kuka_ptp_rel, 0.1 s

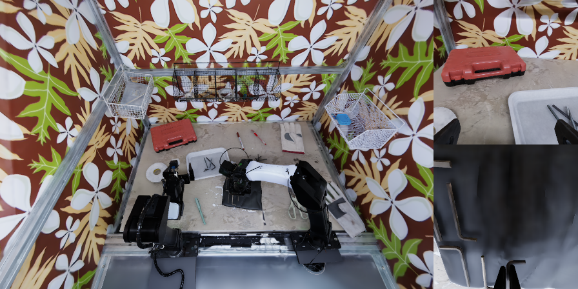R joints 54 118 85 -57 -1 62, 222 4 33, -1 -1 -100, -15 -99 1, 2. L joints -5 85 8 67 -6 -3, 345 290 125, 98 1 -18, 2 -100 3, 94. Camera -118 114 892, 61 -1 -79, -5 -100 -2

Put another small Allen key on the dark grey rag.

R: PTP_REL {A1 -0.06, A2 0.03, A3 0.02, A4 -0.01, A5 -0.04, A6 -0.10}
R: GRIP(0.0)
